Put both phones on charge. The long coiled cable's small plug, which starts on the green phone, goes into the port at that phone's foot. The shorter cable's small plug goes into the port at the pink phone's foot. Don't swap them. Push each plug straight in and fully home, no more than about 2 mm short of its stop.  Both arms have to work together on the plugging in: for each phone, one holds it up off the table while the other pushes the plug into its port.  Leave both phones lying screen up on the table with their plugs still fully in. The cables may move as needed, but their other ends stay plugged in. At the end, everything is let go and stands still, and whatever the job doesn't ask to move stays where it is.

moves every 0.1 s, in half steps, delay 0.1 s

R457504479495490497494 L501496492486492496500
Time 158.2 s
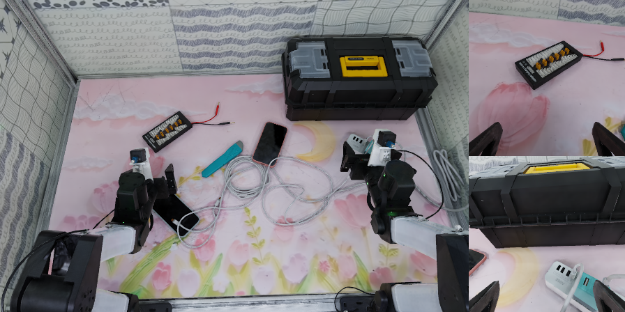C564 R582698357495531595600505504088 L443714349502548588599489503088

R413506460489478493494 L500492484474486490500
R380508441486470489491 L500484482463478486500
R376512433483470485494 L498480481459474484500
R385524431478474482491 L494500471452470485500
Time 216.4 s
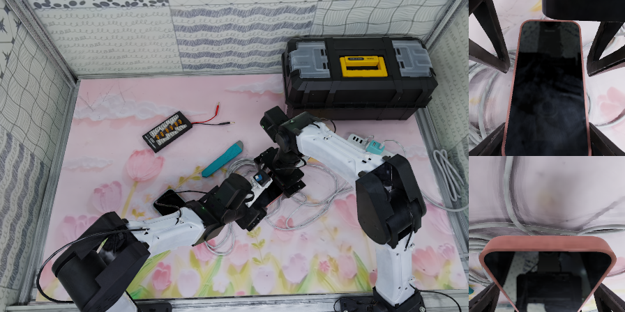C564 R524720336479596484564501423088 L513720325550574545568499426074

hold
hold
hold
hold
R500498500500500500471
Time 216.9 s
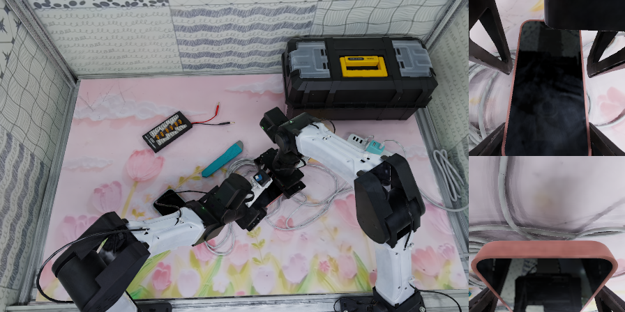C564 R524721336479596483564501423088 L513720325550574545568499426074

R500498500500500500471
R500498500500500500485
R500498500500500500486
R500500500500500500486
R500500500500500500486
L500500500500500500515
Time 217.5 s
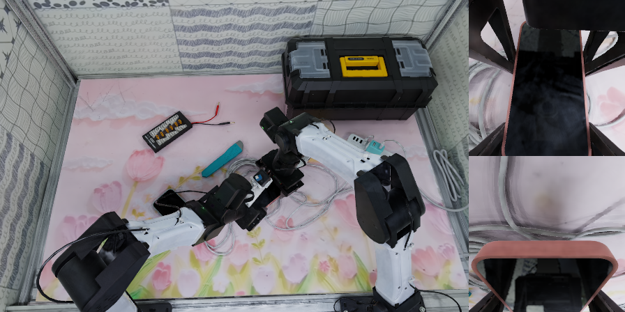C564 R524721336479596483564501423073 L513720325551574545567499426074

L500500500500500500515
L500500500500500500513
L496512495
R498496501 L491526489494500505500
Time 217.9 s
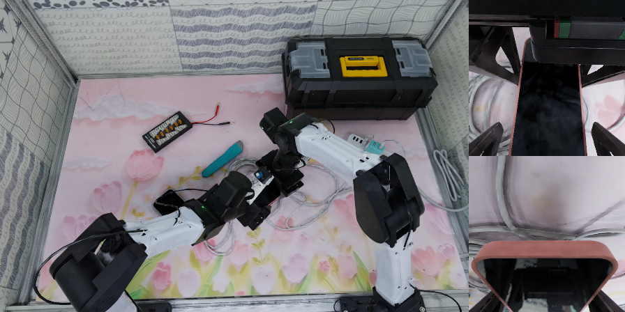C564 R524721335480596483564500423073 L514717326553571547568499426087

R498496501 L490528488494500505500
R498496501 L475516476494500505500
R498496501 L460504463494500505500
R498496501 L445492457494496505500
R498496501 L440476458497492503500
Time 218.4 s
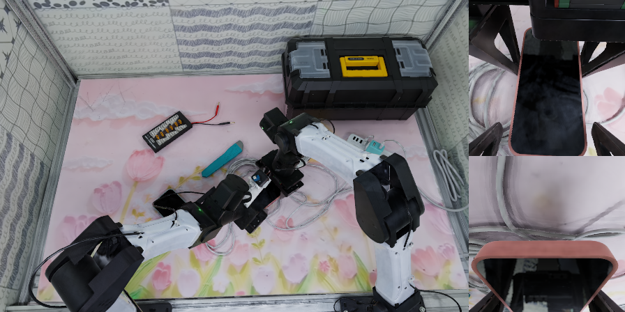C564 R524721335480596483564500423073 L511717324552572546568499426087

R498496501 L444486473498476504500
R498496501 L445508480495464507500
R498496501 L448526490492452506500
R498496501 L449532495492448506500
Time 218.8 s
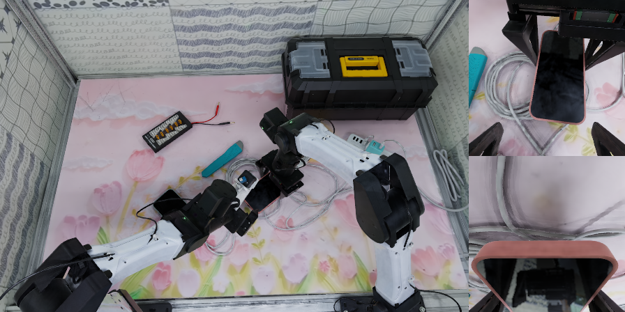C564 R524721335480596483564500423073 L504712322548570553575499434087

R498496501 L453526499495444504496
R498496501 L453520505497442503500
R498496501 L450520505497440503485
R498496501 L447524505495440504487
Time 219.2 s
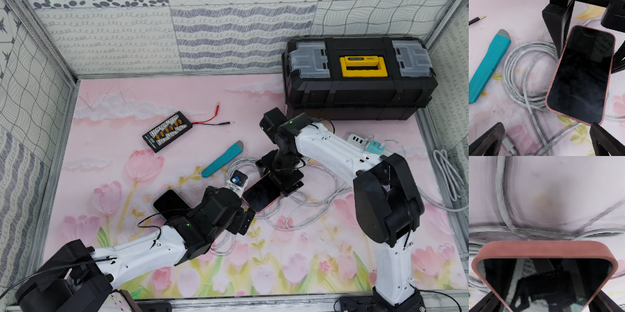C564 R524721335480596483564500423073 L500713323534570563589499454081

R500496500 L447526505497440505482
R501496502 L450526505497440505488
R501496502 L452520508499440506482
R501496502 L454514509501440504488
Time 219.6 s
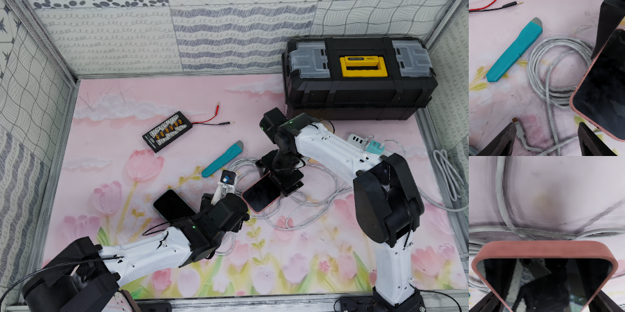C564 R524721335480596483564500423073 L494715325516570569598498479057

L461512503501454504494
L462514500499458506487
L462514498499460508487
L463514499499462508493
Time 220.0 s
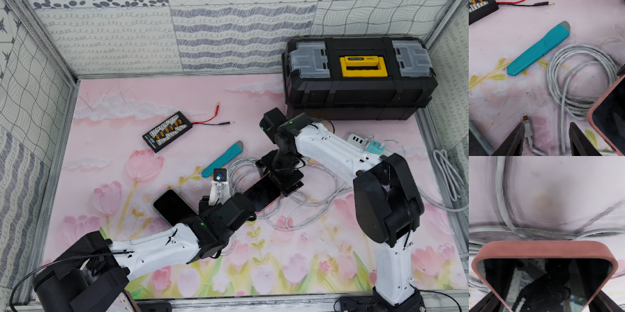C564 R524721335480596483564500423073 L490715327502570572600497500040

L463516496499462508488
L461516496499462508488
L461516496499462508494
L467514494499470511500
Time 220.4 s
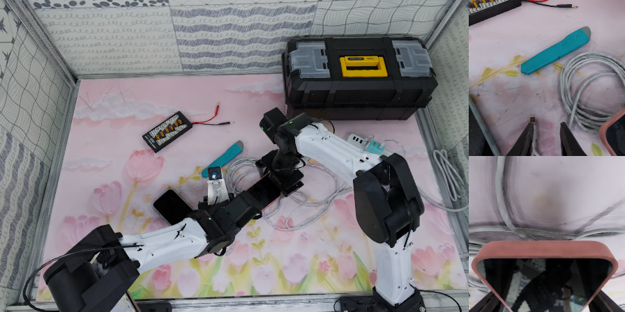C564 R524721335480596483564500423073 L488716329490569571598496517025

L471510490499480511500
L476510489499488511500
L478508489499492511500
L482508491499494511500
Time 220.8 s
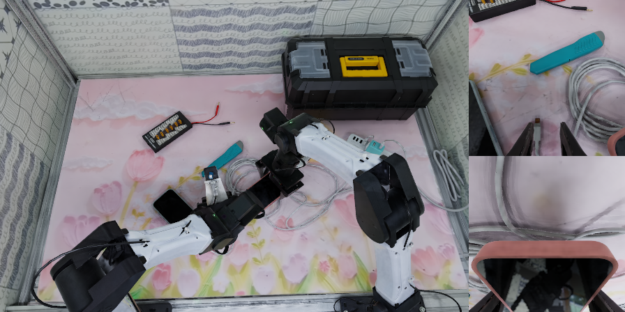C564 R524721335480596483564500423073 L486717329485569570596495526025

L482508491499496511500
L487508493499496511500
L492506494499498508500
L495504497
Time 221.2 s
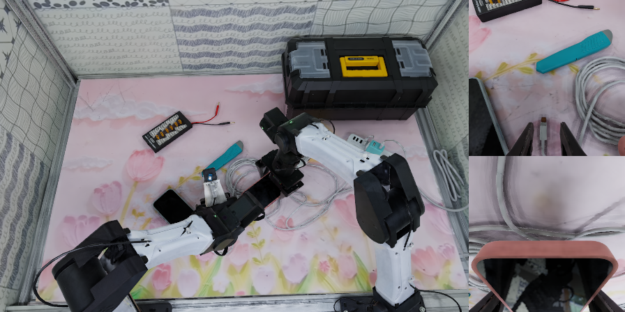C564 R524721335480596483564500423073 L484717328480569570596499528025

hold
hold
hold
hold
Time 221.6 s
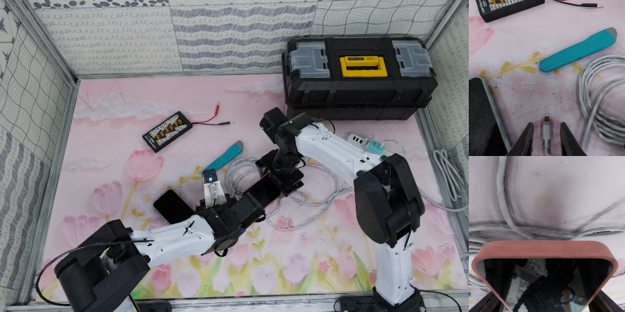C564 R524721335479596483564500423073 L483718328479569569596501528025

L502514499
L502528496503500497500
L502540493
L500544490505500496500
L501534492505500496500
L502526493506500495500
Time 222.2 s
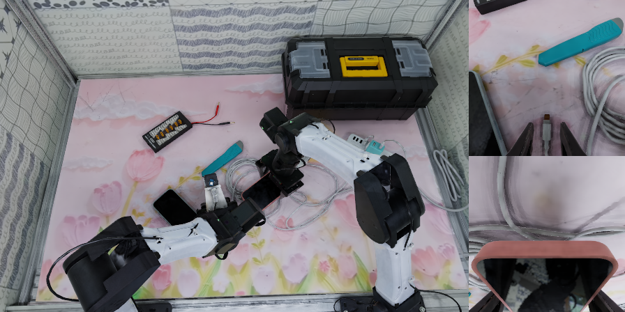C564 R524721335479596483564500423073 L483723327479568570596501528025

L503522495506500495500
L502524493
L499520493
L499520493
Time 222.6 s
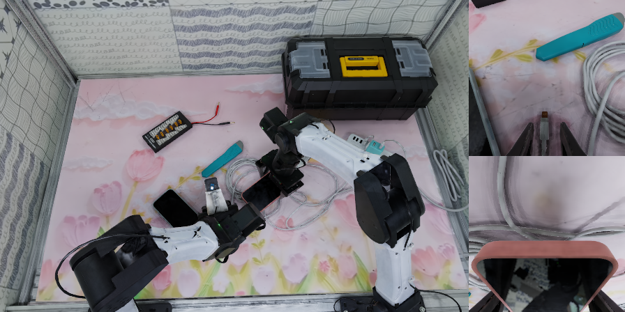C564 R524721335479596483564500423073 L484726326480567571596499528025

L498520491
L497524490
L494520489
L495514491
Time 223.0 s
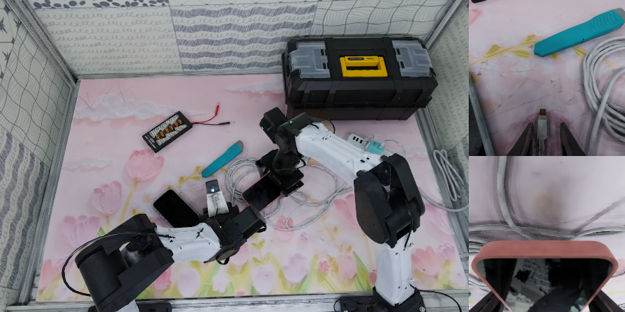C564 R524721335479596483564500423073 L485727326480567572596498528025

L495508494
L495508494
L495508494
L495508494
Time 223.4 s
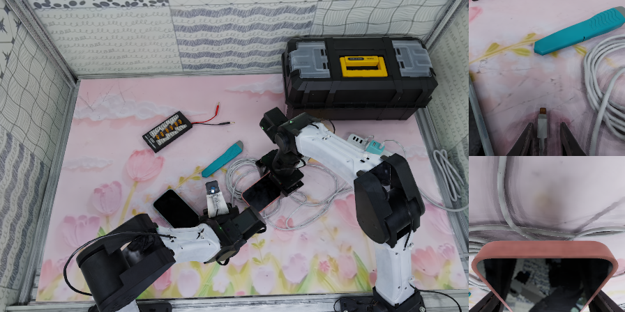C564 R524721335479596483564500423073 L485728326480567572596498528025

L495508494
L497506497
hold
hold
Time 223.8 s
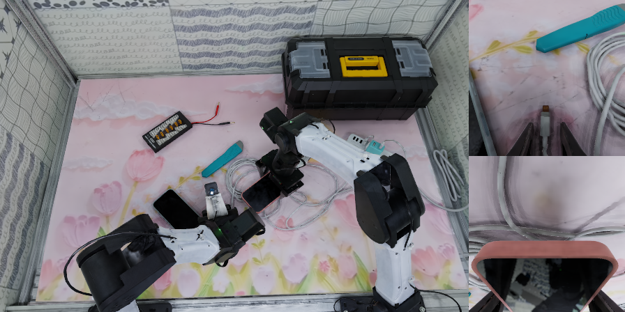C564 R524721335479596483564500423073 L484729325480566572596498528025

hold
hold
L499502498497500500475
L499502498497500500475
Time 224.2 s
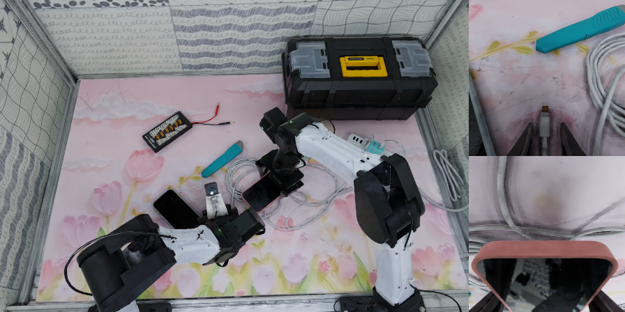C564 R524721335479596483564500423073 L484728325480566572596498528017

L499502498497500500492
L499502498497500500493
L499502498497502500493
hold
L500486497
L500470497
L505454496497510500493
L510440497500516500493
